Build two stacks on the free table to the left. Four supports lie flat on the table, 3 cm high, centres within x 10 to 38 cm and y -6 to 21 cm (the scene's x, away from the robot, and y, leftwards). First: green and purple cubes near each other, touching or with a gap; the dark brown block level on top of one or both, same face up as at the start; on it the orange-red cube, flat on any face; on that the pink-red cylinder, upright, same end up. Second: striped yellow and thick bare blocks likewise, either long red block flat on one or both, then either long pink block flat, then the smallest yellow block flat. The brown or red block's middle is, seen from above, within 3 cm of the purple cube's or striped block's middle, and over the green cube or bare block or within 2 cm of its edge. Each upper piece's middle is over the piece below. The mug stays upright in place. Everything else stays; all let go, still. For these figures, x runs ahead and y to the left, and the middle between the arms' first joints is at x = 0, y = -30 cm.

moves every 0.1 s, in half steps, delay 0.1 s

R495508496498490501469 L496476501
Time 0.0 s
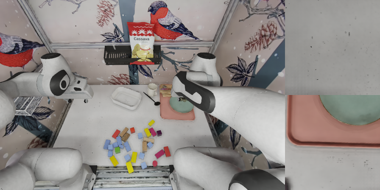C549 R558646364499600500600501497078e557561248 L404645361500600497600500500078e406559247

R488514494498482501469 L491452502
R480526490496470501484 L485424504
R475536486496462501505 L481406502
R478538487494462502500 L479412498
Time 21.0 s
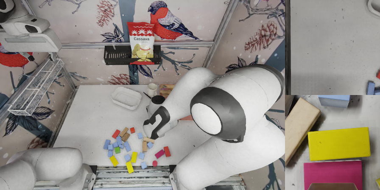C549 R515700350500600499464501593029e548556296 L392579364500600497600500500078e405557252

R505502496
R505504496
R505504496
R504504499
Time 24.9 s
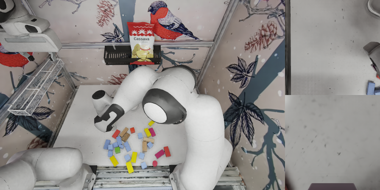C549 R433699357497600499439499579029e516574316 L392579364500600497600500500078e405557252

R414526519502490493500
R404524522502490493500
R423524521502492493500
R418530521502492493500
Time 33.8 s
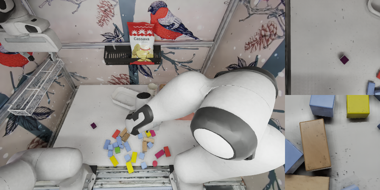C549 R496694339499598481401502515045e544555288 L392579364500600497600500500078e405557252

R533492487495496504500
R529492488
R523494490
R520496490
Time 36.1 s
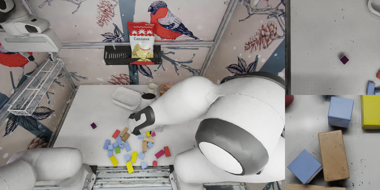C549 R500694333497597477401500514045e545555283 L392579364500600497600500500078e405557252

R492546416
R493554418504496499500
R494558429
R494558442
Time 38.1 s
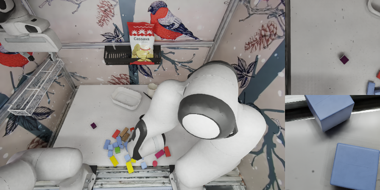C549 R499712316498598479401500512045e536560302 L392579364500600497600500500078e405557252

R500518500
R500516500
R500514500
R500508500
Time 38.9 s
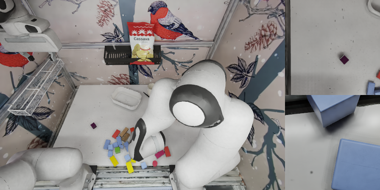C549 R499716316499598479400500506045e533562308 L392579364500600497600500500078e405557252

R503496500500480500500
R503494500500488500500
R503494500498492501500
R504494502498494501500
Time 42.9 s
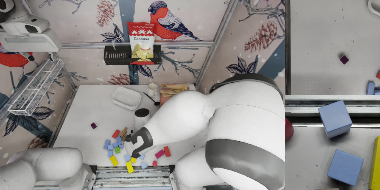C549 R497699317503598480400502496000e544555279 L392579364500600497600500500078e405557252

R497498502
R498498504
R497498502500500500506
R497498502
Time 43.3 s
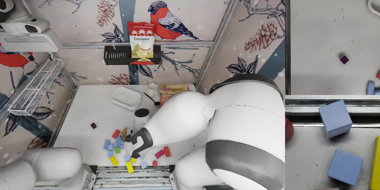C549 R497699317503598481400502496000e544555279 L392579364500600497600500500078e405557252

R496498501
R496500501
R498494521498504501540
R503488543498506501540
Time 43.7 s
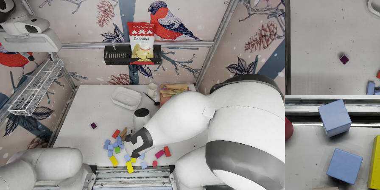C549 R496698318502598481400502496010e544555279 L392579364500600497600500500078e405557252

R505484564498508501537
R510482573498508501516
R510484570498506501500
R509488558
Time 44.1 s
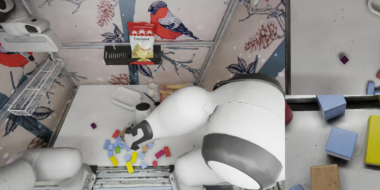C549 R497696327500598480400501502045e544555280 L392579364500600497600500500078e405557252

R507492545498500501500
R505496534
R506498528497498502500
R506500525
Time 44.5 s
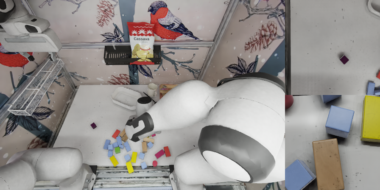C549 R497693332499598480400500505045e544555282 L392579364500600497600500500078e405557252

R506502525497498500500
R505502524
R505504524
R504506519
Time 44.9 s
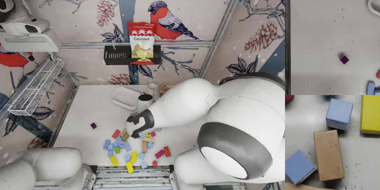C549 R498692335499598480400500505045e545555282 L392579364500600497600500500078e405557252

R502508513
R502510509
R502510506
R501512504
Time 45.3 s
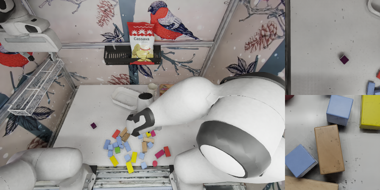C549 R498692336499598481400500506045e545555283 L392579364500600497600500500078e405557252

R501512504
R500512503
R498512501
R496510501
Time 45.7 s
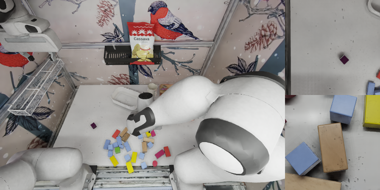C549 R499693337500598480400501504045e545555284 L392579364500600497600500500078e405557252

R494506499
R496502501
hold
hold
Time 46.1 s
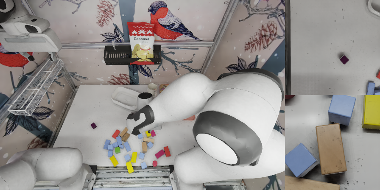C549 R498694337500598478400501504045e544555287 L392579364500600497600500500078e405557252

hold
hold
hold
hold
R503498498
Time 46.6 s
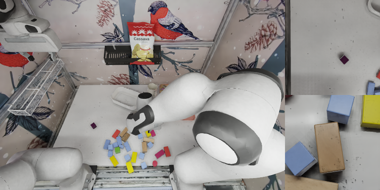C549 R498693337499598479400500504045e544555287 L392579364500600497600500500078e405557252

R503498498
R505498496
R506498498
R506508478
R506516458
R504526432
R501532414
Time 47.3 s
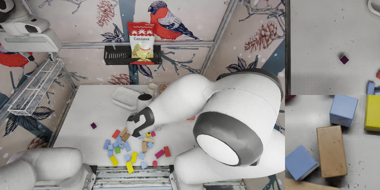C549 R499696334500598479400501502045e544555286 L392579364500600497600500500078e405557252

R498532411
R498542414
R498548424
R496548438500506503500
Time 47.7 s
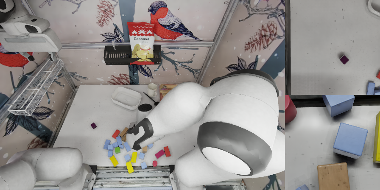C549 R499701322501598481400501501045e543555285 L392579364500600497600500500078e405557252

R493556455495506504500
R490558470494508502500
R488552481491508502500
R488540484491508502500
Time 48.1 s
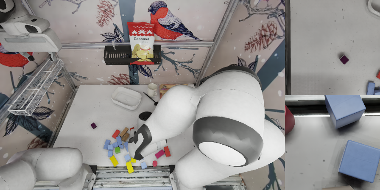C549 R500707317500598483400500500045e540556290 L392579364500600497600500500078e405557252

R487528490491508502500
R485516496494506502500
R483508500494506502500
R484506502496506501500
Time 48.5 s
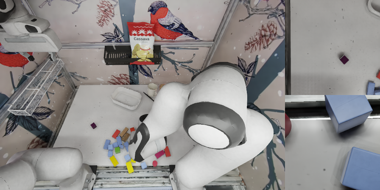C549 R500709316500598481400500501045e537558296 L392579364500600497600500500078e405557252

R486506501496506501500
R487506500496506501500
R492508499496506501500
R496516498496504501500
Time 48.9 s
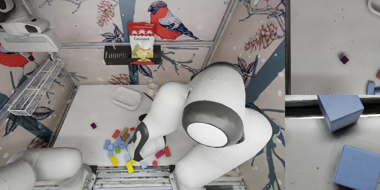C549 R498709316499598480400500502045e537558298 L392579364500600497600500500078e405557252

R499522498
R499518498
R500520500
R500518500
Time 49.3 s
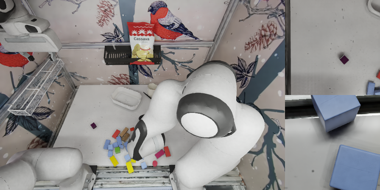C549 R498712316498598478400499504045e535560302 L392579364500600497600500500078e405557252

R501514502
R500514500
R500514500
R499512498
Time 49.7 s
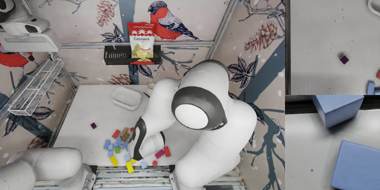C549 R498715316498597478400499504045e534562307 L392579364500600497600500500078e405557252

R499510498
R498506497
R496504498
R496500498504482499500
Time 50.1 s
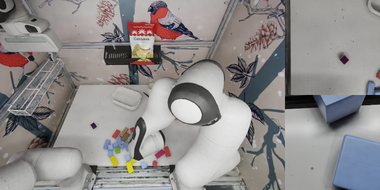C549 R499716316498597477400499505045e533563310 L392579364500600497600500500078e405557252

R498498497504466499500
R498496497504468499500
R498496494503478498500
R498494494502486499500
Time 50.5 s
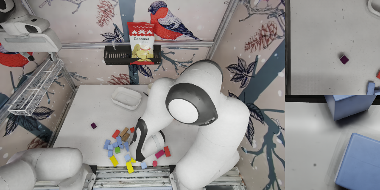C549 R498717316501598479400499494045e532564310 L392579364500600497600500500078e405557252

R499494496502490499500
R500492497502492499500
R500492497502494499500
R500492497
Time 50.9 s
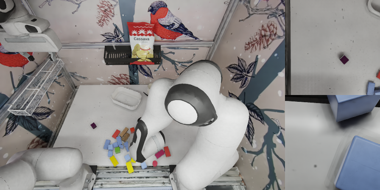C549 R498717316501598479400500491045e531564309 L392579364500600497600500500078e405557252

R499492498
R501492502
R502492503
R502492503
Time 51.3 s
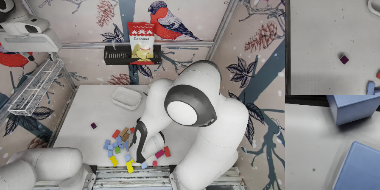C549 R498717316502598479401500490045e531563309 L392579364500600497600500500078e405557252

R502492503
R503496500
R504498499
R505500496
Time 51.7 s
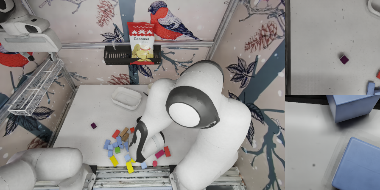C549 R498716316502598479401500490045e532563308 L392579364500600497600500500078e405557252

R505502496
R505502496
hold
hold
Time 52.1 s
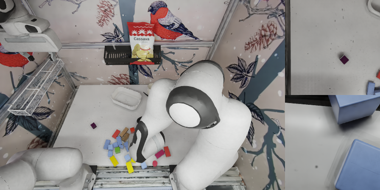C549 R498716316502598479401500490045e532563308 L392579364500600497600500500078e405557252

hold
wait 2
R498500501501500502494
R498500501501500502494
R498500501501500502494
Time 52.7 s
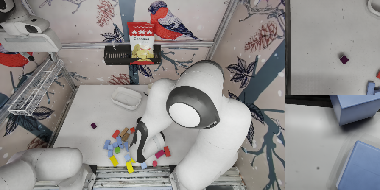C549 R498716316502598479401500490035e532563308 L392579364500600497600500500078e405557252

R500500500500500500487
R500500500500500500487
R500500500500500500487
R500500500500500500494
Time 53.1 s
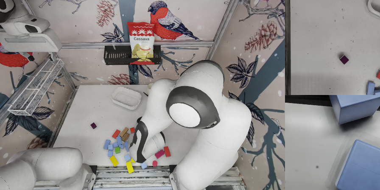C549 R498716316502598479401500490029e532563307 L392579364500600497600500500078e405557252

R500500500500500500494
R500488500500500500494
R500476500500500500504
R500456500
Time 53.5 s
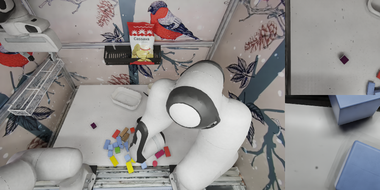C549 R498716316502598480401500489029e533562306 L392579364500600497600500500078e405557252

R504438502
R494416505
R483402508
R479418508
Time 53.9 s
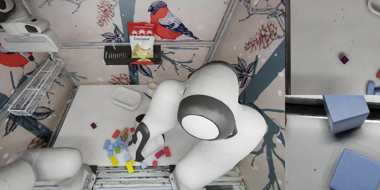C549 R497708316503598479400501490029e538558296 L392579364500600497600500500078e405557252

R478440507
R475464504
R475482496494502505500
R471492494491502504500
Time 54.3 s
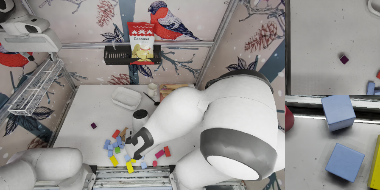C549 R495700318504599483401502488029e542555283 L392579364500600497600500500078e405557252

R468492494491502504500
R470492493491502504500
R474494492491502504500
R477496490490504503500
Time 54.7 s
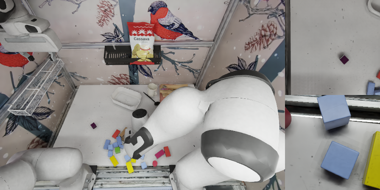C549 R494700319503599483401501488029e543555283 L392579364500600497600500500078e405557252

R480498490490504503500
R478498491491504502500
R478498491492502503500
R480498493492502503500
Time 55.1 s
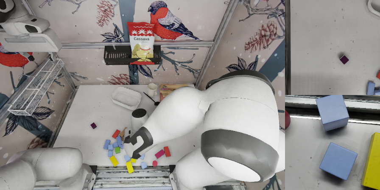C549 R493699318503598482401501489029e543555283 L392579364500600497600500500078e405557252

R485500494492502503500
R491502494
R496506495
R500506497
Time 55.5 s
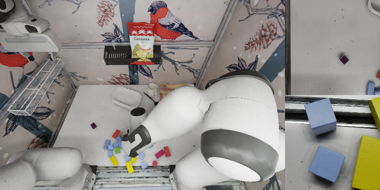C549 R491699317502598479400500491029e542555284 L392579364500600497600500500078e405557252

R502504499
hold
hold
R501500504
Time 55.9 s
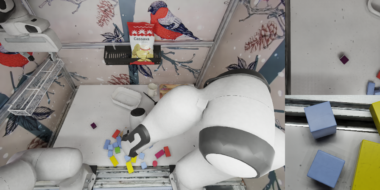C549 R491699317502598478401500490029e542556284 L392579364500600497600500500078e405557252

R501500504
hold
hold
hold
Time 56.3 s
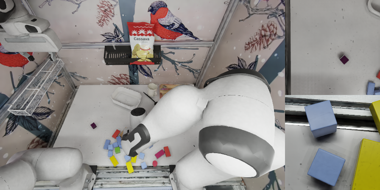C549 R491699317502598478401500490029e542556285 L392579364500600497600500500078e405557252

R474500505503494500500
R447500510503490500500
R420502513502484499500
R404506515500484497500
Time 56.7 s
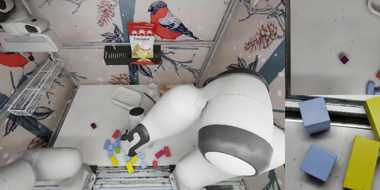C549 R487698319501598480401498485029e541556287 L392579364500600497600500500078e405557252

R396510516499484496500
R419512509498490497500
R420512510498490497500
R418510511499488496500
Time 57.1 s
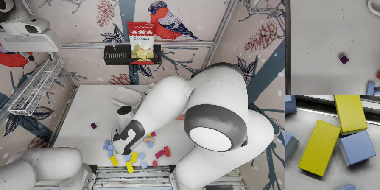C549 R473699320502598480403497477029e536558297 L392579364500600497600500500078e405557252

R409506516501486494500
R425502514500490493500
R424502515500488493500
R420504517500486493500
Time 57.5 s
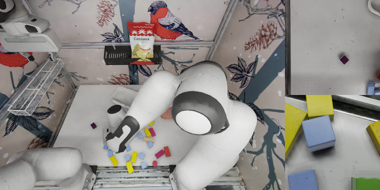C549 R461700322503598479405496470029e531562305 L392579364500600497600500500078e405557252

R413502521502486493500
R428502517502488493500
R423504518502488493500
R420504520504488492500
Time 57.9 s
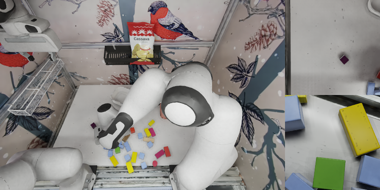C549 R449700324504598479407496463029e526567311 L392579364500600497600500500078e405557252

R410502523504486492500
R424500519504490492500
R421502522505488494500
R418502524505488494500
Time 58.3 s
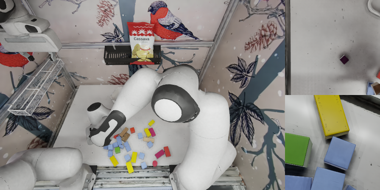C549 R438700325506597478410496456029e520572316 L392579364500600497600500500078e405557252

R408500527507486492500
R424498525507488492500
R419498526508488494500
R416498528508486494500
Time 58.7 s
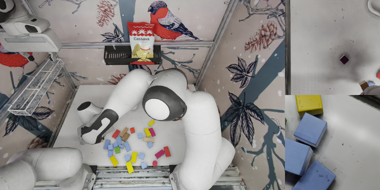C549 R426701327508597479413496450029e514578319 L392579364500600497600500500078e405557252

R406496531508484494500
R420494527506488495500
R417496530508486497500
R414496532508484497500
